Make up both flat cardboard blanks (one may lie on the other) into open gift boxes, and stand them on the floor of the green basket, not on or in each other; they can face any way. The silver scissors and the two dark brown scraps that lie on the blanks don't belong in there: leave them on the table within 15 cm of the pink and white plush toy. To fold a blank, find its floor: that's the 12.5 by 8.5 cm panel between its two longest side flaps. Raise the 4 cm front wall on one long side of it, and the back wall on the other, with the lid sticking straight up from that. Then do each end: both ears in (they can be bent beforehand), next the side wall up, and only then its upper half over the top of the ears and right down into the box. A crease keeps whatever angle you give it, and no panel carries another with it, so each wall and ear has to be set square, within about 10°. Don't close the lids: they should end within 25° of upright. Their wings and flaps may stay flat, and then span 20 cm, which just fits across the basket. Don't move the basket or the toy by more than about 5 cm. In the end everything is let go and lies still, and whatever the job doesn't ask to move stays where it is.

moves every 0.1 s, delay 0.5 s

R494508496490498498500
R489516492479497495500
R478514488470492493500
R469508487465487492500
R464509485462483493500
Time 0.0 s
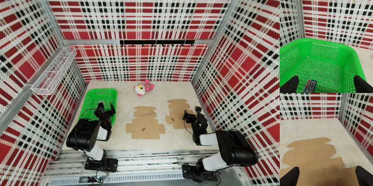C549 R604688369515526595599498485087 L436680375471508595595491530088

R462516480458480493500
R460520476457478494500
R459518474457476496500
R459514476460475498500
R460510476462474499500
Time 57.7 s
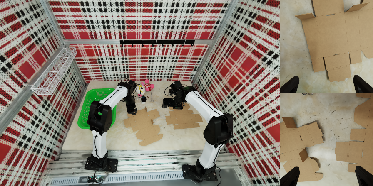C549 R554679371479596518598520509087 L490686370525597498527491404086

R479537516505490494500 L466482514489454488500
R484540514505494499500 L470483514490460489500
R494542509503498499500 L477485512495471492500
R500543506 L482488511498480494500
R501538505499500498500 L491493507499488496500
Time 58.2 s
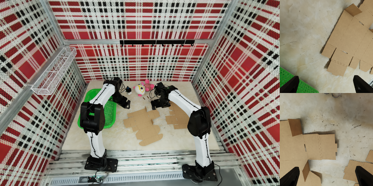C549 R539692377489598514595506531087 L473682376534594505579475443086

R501531504498500497500 L496493505501493497500
R501524503 L498494505501496498500
R503520500498500498500 L498494505502497498500
R503512501 L498494505502498498500
R503510500 L498494505502498498500
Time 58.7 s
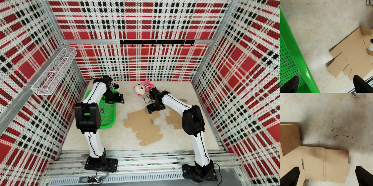C549 R534706379491598516593503537087 L462679380538592510592464482087

R503510499 L498494505502498499500
R504510499 L498495504
R504510499 L499497502
R504510499
R504509499
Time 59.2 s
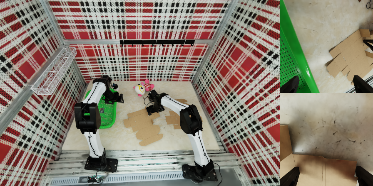C549 R534712379492599514593502537087 L462679380539592510592463485087

R504509498
R504508498
R503508498
R503507498
R503507498
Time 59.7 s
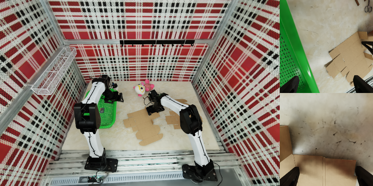C549 R534712379492599514593502538087 L461678381539591512592462487087

R503507498
R502507498
R502507497
R502507497
R502507498
R502507498
R502507498
R499505498499501499493
R496503498499502499493
R497503498499502499492
R498503498499502499495
R497503498499501498492
R495503497499501498495
R496503496500501495493
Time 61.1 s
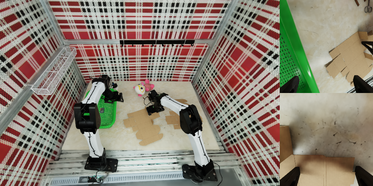C549 R533712379492599514593502538083 L461678381539591512592462487087

R498502496501501491495
R501501496503501484492
R503500495505502478495
R506497494507502470493
R508495492509502464495
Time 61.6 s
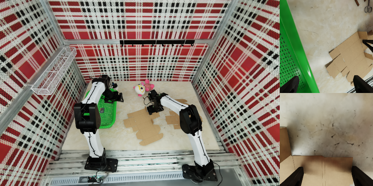C549 R534712380493599516593501537073 L461678381539591512592462487087

R507491494511503461493
R506488494513503461495
R503489496510502474494
R501490498506502487500
R503488499499501506515
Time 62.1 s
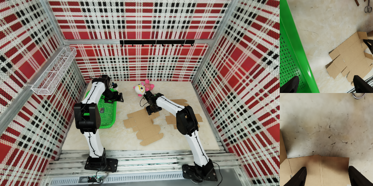C549 R534710381514596524591477536063 L461678381539591512592462487087

R502485499493500520516
R505480495488499528527
R504476492484498532518
R506461490488499523510
R504445490494500514500
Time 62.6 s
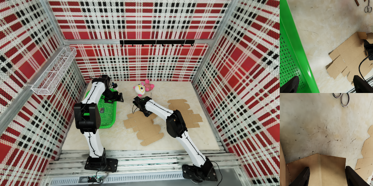C549 R532708381546580539575442532057 L461678381539591512592462487087

R498427492502499510500 L506497494502494504500
R491412495507497511500 L512493489504488508500
R491417492507490515500 L523494475504481512500
R492429487506483519500 L534496467503477514500
R501446471503474521500 L539502460503474514500
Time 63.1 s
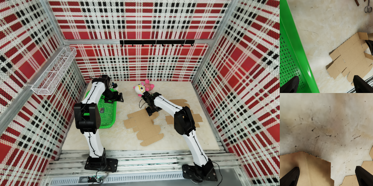C549 R540708380529593523586464536086 L461678381539591512592462487087

R505459462501469522500 L538506459503471514500
R510464459502466524500 L534515465503471514500
R508463460505465525500 L530521471504472513500
R507463459507464527500 L526536477505472514500
R506463457509463527500 L523546477507472514500
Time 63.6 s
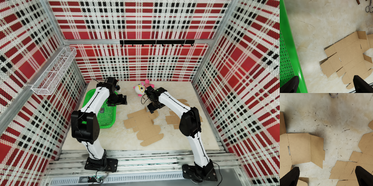C549 R540693376518596523585474545086 L471675371528594520596472497087

R506464455510463527500 L523549480509474512500
R507467452511462527500 L524551483510476511500
R507468450512463527500 L518550489509483506500
R508470449513464527500 L513548492508490502500
R506472454514469525500 L503544498507494501500
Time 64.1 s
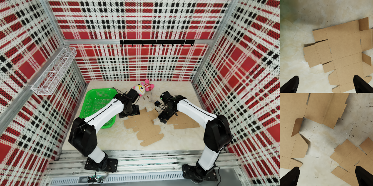C549 R552690355491599514566495575086 L489681353508596526597487519087

R505474458514473523500 L500541503505496502500
R502480471510481518500 L499536505502498505500
R501485481507488513500 L498533503500499508500
R496485490505492509500 L496529500499499509500
R494484493505495508500 L493527497498500509500
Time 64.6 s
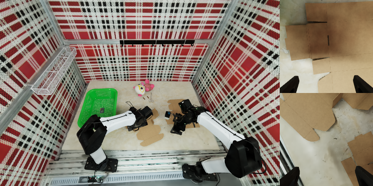C549 R562688335462592509535505594086 L498699344496595531594493534087

R492482495505497507500 L492519497499500507500
R493482496504498506500 L492515497500500507500
R493482496504499506500 L492512497500500507500
R493482497504499506500 L492512497500500507500
R494483498503499505500 L491512496499500507500
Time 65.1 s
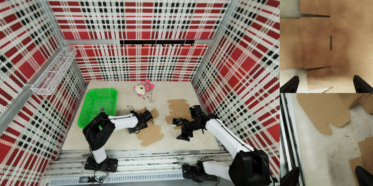C549 R567688327449586506518504598086 L498709345494595531593494537087

R496488499502500504500 L492512496499500507500
R498492501 L492510496499500506500
R499494503 L493507497500500504500
R500495503 L493507497499500503500
R500497503 L494506497498499503500
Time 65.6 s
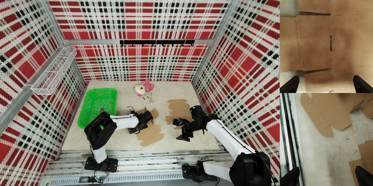C549 R566686326446584507516502599086 L498711345493595531593495537087

L495506496498500502500
L495506496497500502500
L496506496497500502500
L496506496497500502500
L496506496497500502500
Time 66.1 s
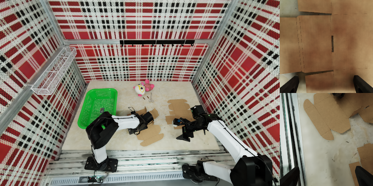C549 R565683326443582507515502599086 L498712345490594533593498536087

L496506496497500501500
L496506496497500501500
L496506496497500502500
L496506496497500502500
L500505499497498501490
L505503502497496501490
L505503502497496501489
L503503500497498501495
L501503497497499501493
L501503497496500501495
L500502496495500505493
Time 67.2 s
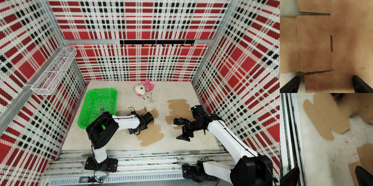C549 R565683326443582508515502599086 L498712345489594534593498536081

L498501495493501509495
L494499493490501516492
L489497490487500523494
L487494488483500532493
L486490486480500539495
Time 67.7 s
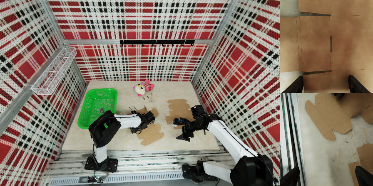C549 R565683326443582508516502599086 L499712346487593534592499540069

L489488488480500540493
L491487489481500539495
L496492491487499523495
L501497493493499508500
L508497493501499485520
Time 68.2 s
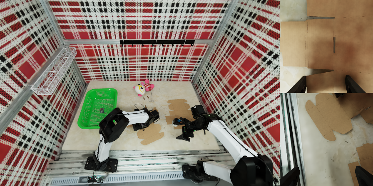C549 R565683326444582508516501599086 L499710347465590524589524540059

L518494494507499468520
L523496498513500453506
L532497506517501443495
L531495509518503443489
L528490513519503446491
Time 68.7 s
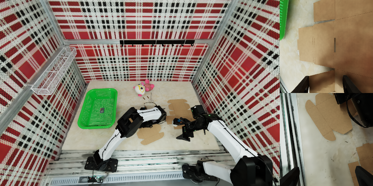C549 R565683326444582508516501599086 L500707348438577515577555533056

L521491511515502460483
L515493507510502473487
L517490508507503482460
L516489508504503488460
L515488507503503491469
